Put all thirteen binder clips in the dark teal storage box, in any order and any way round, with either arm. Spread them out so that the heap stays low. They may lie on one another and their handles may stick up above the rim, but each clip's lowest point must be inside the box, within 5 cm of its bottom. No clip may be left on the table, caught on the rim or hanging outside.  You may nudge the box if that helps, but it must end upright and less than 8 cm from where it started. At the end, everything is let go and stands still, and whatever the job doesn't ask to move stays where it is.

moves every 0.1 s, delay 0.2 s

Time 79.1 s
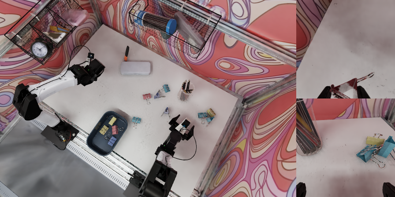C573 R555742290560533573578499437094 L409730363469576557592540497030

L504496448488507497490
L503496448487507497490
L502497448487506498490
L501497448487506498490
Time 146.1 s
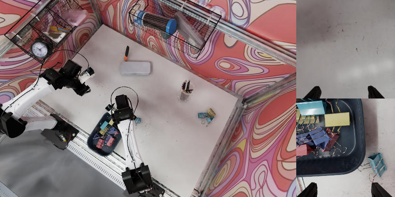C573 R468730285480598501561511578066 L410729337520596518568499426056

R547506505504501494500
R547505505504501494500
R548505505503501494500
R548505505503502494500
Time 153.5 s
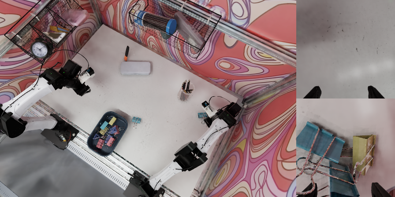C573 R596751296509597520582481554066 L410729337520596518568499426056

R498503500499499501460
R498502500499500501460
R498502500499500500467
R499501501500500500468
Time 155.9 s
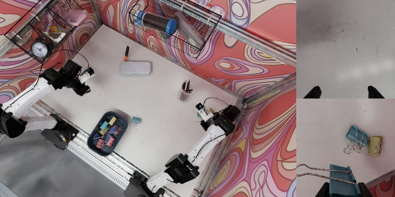C573 R578729288504597525580482557033 L410729337520596518568499426056

R467471493511500497490
R465468494511500497490
R463468494511500497490
R463472493510501498490
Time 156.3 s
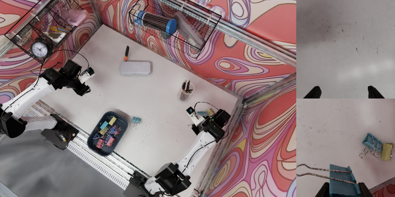C573 R565726283503596529578480559033 L410729337520596518568499426056

R462474492509501498490
R461476492508501499490
R462478492508501499490
R461479492507501499490
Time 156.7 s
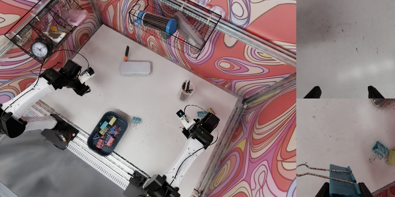C573 R553723280502595532576478561033 L410729337520596518568499426056

R461481492506502500490
R462482492505502500490
R462484491504503500490
R461487489503503500490
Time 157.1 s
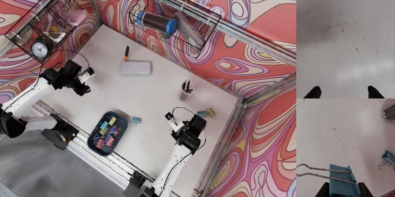C573 R539720278500594534574477563033 L410729337520596518568499426056

R462488488502504501490
R461489488501504501490
R461490489501504501490
R462492489500504501490
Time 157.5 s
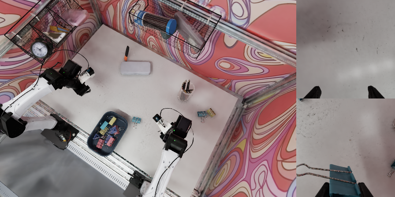C573 R525719276498594534573478565033 L410729337520596518568499426056

R463493489500505502490
R463493490499505502490
R464494491499506502490
R463495492499506502490
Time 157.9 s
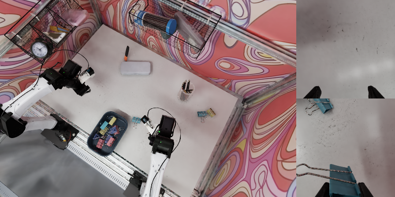C573 R511719274495595531571482568033 L410729337520596518568499426056

R463496493498506503490
R465496493498506503490
R465497495498506503490
R464499497497506503490
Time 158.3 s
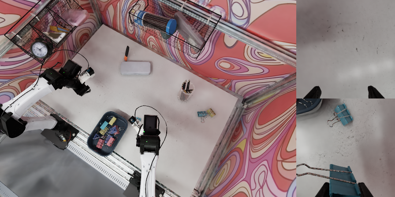C573 R496720272492596525569487571033 L410729337520596518568499426056

R465499499497506503490
R464498502497506504490
R463496505498506505490
R463494507499506505490
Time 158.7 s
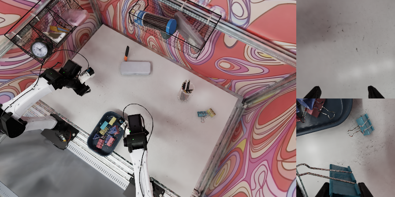C573 R483723270490598517568494573033 L410729337520596518568499426056

R462496507498506506490
R460497507497505507490
R460497508497505508490
R460503507497504508490
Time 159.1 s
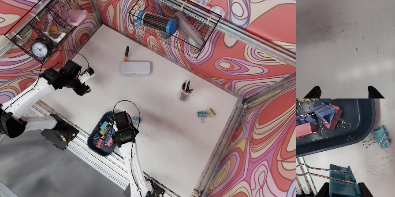C573 R471726270489599510568500573033 L410729337520596518568499426056

R462507507497504509490
R465509508497504509490
R475502509500504508490
R484502510502504507490
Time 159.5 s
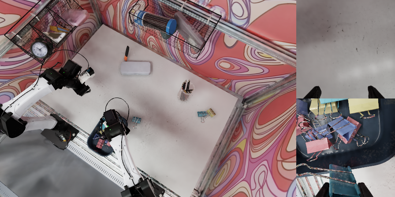C573 R459732270486599501568509573033 L410729337520596518568499426056

R491501509504504507490
R494505508503503506490
R496509505502503505490
R498508505502503504490
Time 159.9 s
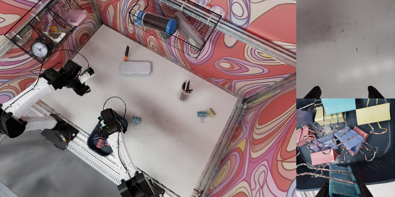C573 R455736271483598500569512572033 L410729337520596518568499426056

R498505505502503504490
R498503505502503504490
R498503505502503504490
R498504505501502504490
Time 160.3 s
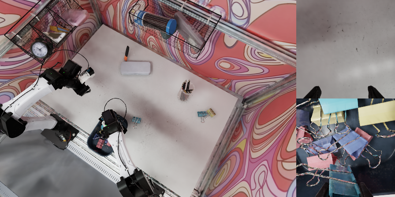C573 R455740271482598499568513572033 L410729337520596518568499426056

R499503504501502504490
R499499504502502504490
R499496504502503503490
R499494505502503503490
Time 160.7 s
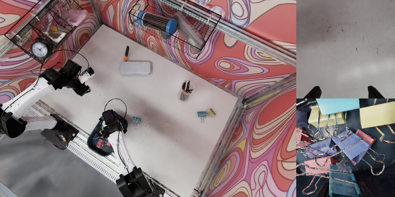C573 R454743271481598498568514572033 L410729337520596518568499426056

R500493505502502503490
R500493505502502503490
R500494504502502503490
R500494504502502503514
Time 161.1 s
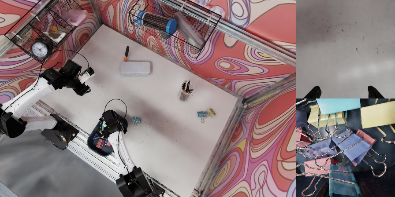C573 R454744271481598498568515572033 L410729337520596518568499426056

R499494503502502502513
R499495502502501501511
R500495501
R500496500
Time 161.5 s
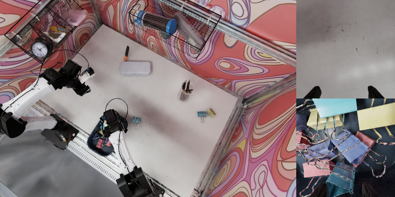C573 R454743272479598499569516570044 L410729337520596518568499426056

hold
hold
hold
hold
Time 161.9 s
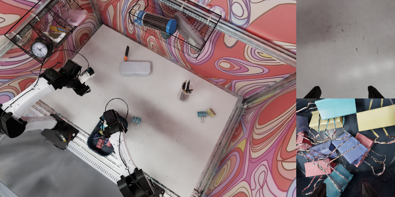C573 R454742272478598500569515570044 L410729337520596518568499426056

hold
R504485501500500500487
R509470502500500500487
R522469505502500498491
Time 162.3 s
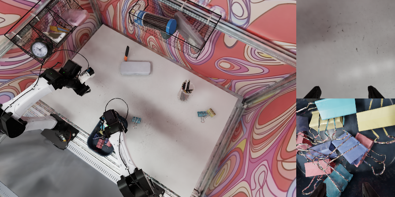C573 R454742272478598500569515570042 L410729337520596518568499426056

R534475506503500497500
R544491503502500494500
R547500504501499493500
R547505504502498492500
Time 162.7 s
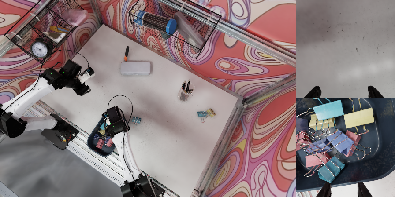C573 R460733275478597505572513568032 L410729337520596518568499426056

R547508503502497492500
R547509503502497492500
R547508505503497492500
R547508505503497492500
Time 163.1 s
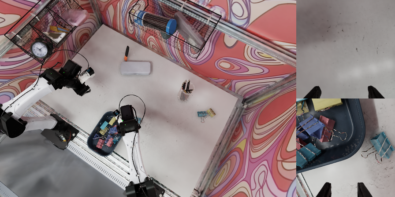C573 R474733277483598508575508566032 L410729337520596518568499426056

R546508505503496492500
R546507507504496493500
R546507507504496493500
R546506507504496493500
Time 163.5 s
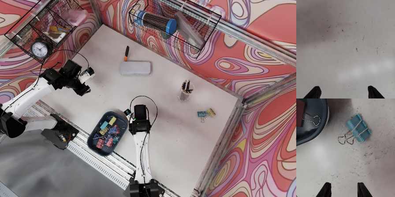C573 R489734279489599510577502564032 L410729337520596518568499426056

R545506507503496492500
R544506508503496492500
R545507508503497492500
R546508509502497493500
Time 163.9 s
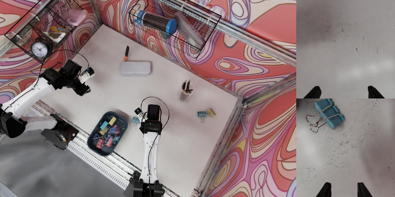C573 R503735282494599515578495563032 L410729337520596518568499426056

R547509510502497493500
R546509512502497493500
R546506514503497492500
R547504515504497492500
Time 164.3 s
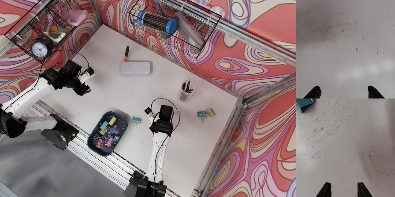C573 R517736283499598518578490561032 L410729337520596518568499426056

R548504515503497492500
R548505514503497493500
R548505514503497493500
R548504514503498493500
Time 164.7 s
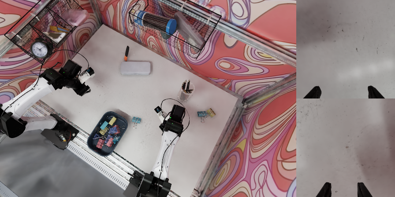C573 R532736286505597523578482559032 L410729337520596518568499426056

R548504514503498493500
R548504514503498493500
R548505513503498493500
R547505513502498493500
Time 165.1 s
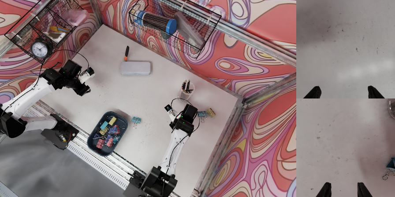C573 R545736289510596526578476557032 L410729337520596518568499426056

R547505514502498493500
R548504514503498493500
R548505513503499493500
R548505512503499493500
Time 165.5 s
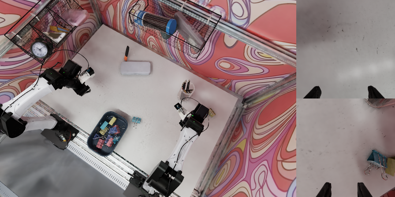C573 R559736292516594529578470555032 L410729337520596518568499426056

R548505513503499494500
R545505513502498494500
R540506512502498495500
R532507510502498496500
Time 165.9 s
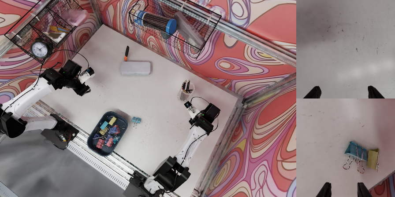C573 R573736295522592532577463553032 L410729337520596518568499426056

R521508507501498498500
R518508507501498498500
R517507507
R518507508
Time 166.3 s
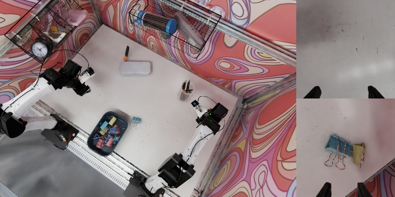C573 R582736296526591534576459551032 L410729337520596518568499426056

R517508507501498499500
R514510505
R512511504
R513510505500498499500
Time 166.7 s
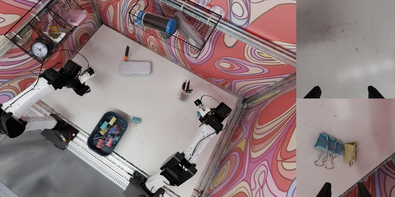C573 R586735298527590535575457551032 L410729337520596518568499426056

R513510505
R510510503
R509509504
R506510503
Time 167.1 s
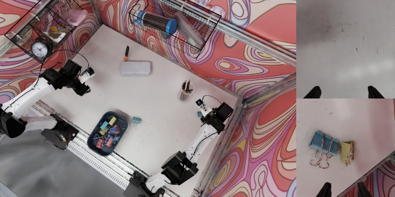C573 R589735298528589536574456551032 L410729337520596518568499426056

R505510503
R505511503
R505511503
R504510502
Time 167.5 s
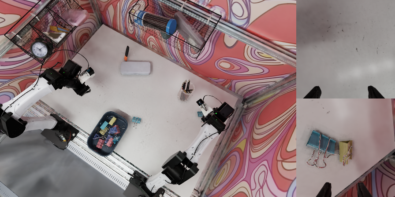C573 R590735299528589536574456551032 L410729337520596518568499426056

R502505501
R502500501
R501498502
R501498501
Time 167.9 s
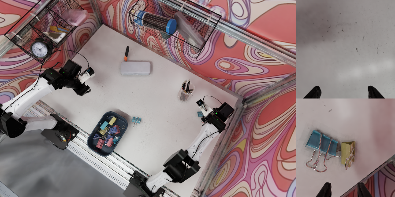C573 R590738299527590535574458552032 L410729337520596518568499426056

hold
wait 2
R505507503501496501500
R509515505502491502500
R510524509502486503500
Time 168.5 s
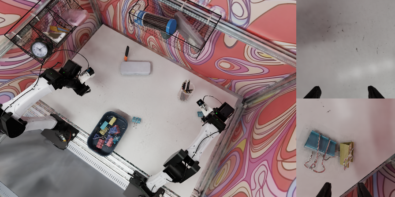C573 R591738299527589536573457552032 L410729337520596518568499426056

R507531511502483504500
R502531515502484503500
R500528517502487502500
R498517514502492501500
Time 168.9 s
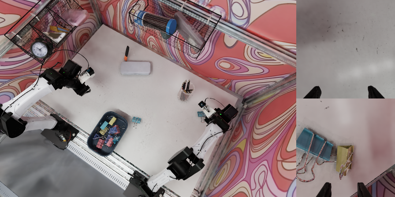C573 R595745301521589540569458559032 L410729337520596518568499426056

R498508509501495500500
R497502505501497500500
R497500504
R497501503
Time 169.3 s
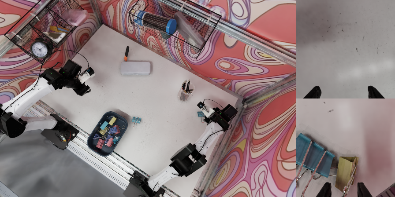C573 R595750304516589543564458564032 L410729337520596518568499426056

R496501503
R497502502
R498502501
R498502500500500501469
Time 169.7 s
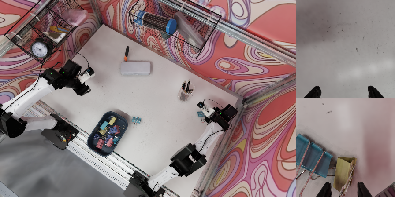C573 R595750305516589544564457564032 L410729337520596518568499426056

R498502500500500501469
R499502500499500501488
R491512492495500504500
R493510494496500503500
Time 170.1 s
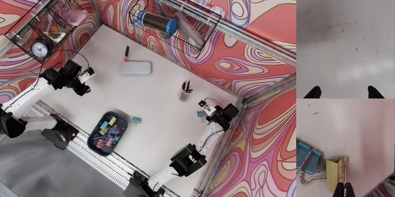C573 R597747306519586547562453562002 L410729337520596518568499426056

R494509495497500503500
R494494495497500503500
R495478495497500502500
R495464496
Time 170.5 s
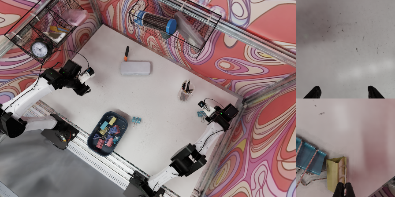C573 R596748306517587546563455563002 L410729337520596518568499426056

R498452499
R500461501
R499476500
R498489499
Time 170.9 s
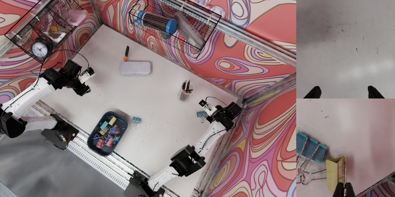C573 R595740305514589543564458564002 L410729337520596518568499426056

R500491501
R502490503502500497499
R504489504502500497499
R504489504502500496499
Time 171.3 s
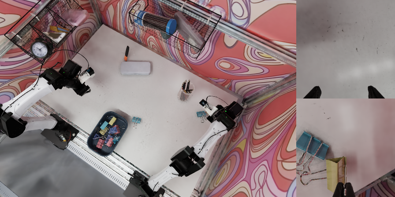C573 R594738304513590542565461565002 L410729337520596518568499426056

R504489504502500496499
R504490503502500497499
R503491502502500497499
R503491502502500498499
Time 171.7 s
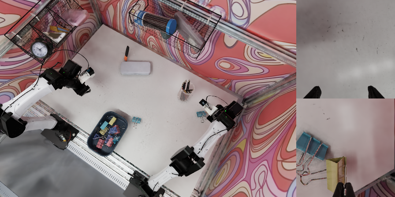C573 R594738304513590542565460565002 L410729337520596518568499426056

R503492501
R502493500
R501495499
R500498499
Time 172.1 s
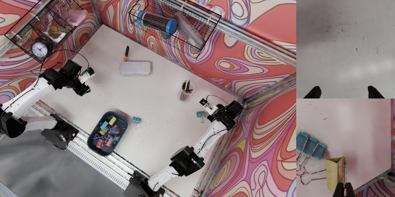C573 R595737305515589543564458565002 L410729337520596518568499426056

R500498498
R499498499
R499498499
R500498499
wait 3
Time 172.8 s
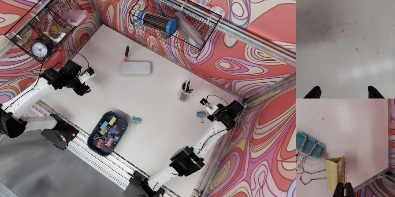C573 R595736305515589543564458565002 L410729337520596518568499426056

R486494495
R473488491
R466485488
R462487491501502500499
R461495493501503501499
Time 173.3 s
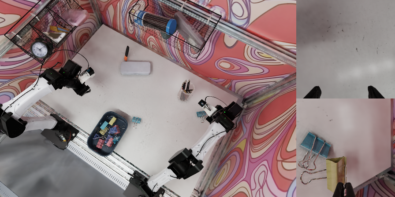C573 R588732301514589543563459565002 L410729337520596518568499426056

R461505491500505503499
R462508490500507506499
R462507490500508507499
R462505490501509508499
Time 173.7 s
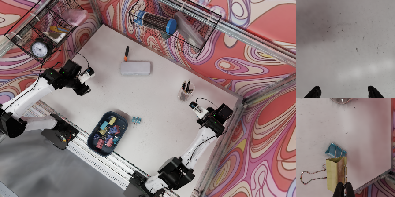C573 R575728297513589544564459564002 L410729337520596518568499426056

R460504489501510509499
R459504489501510509499
R460505489501510510499
R459506489500510510499
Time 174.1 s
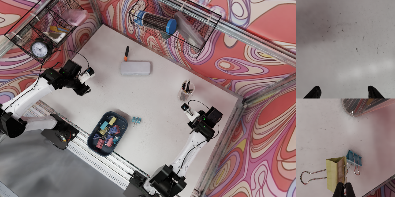C573 R563727294510589544570462560002 L410729337520596518568499426056

R458507488500510511499
R458508488500510511499
R457508487500510512499
R457508487500510512499
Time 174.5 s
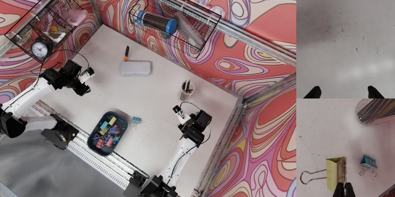C573 R550725289507589545577466554002 L410729337520596518568499426056

R457509488499510512499
R455509487499510513499
R455509486499510513499
R456510485498510513499
